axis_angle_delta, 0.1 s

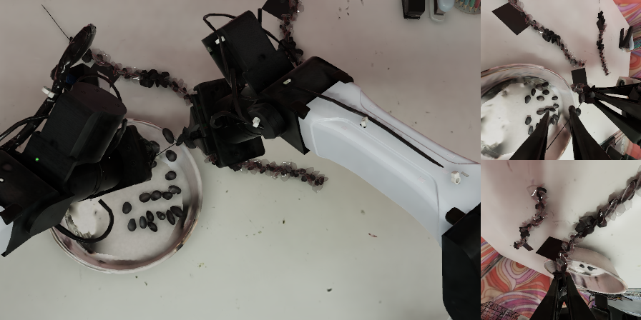R 318 -11 92, 16 46 -87, -91 -28 -32, 10. L 289 65 100, 46 -41 -79, 10 -86 50, 27. Camera 1 2 853, 34 -8 -94, -4 -100 7

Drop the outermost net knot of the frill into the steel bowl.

right position: -0.1 0.2 0.1; rotation: 0.66 0.35 0.66 1.1; gripper: 0.0
left position: 0.8 -1.2 0.6; rotation: -0.84 -0.29 -0.46 3.1; gripper: 2.8
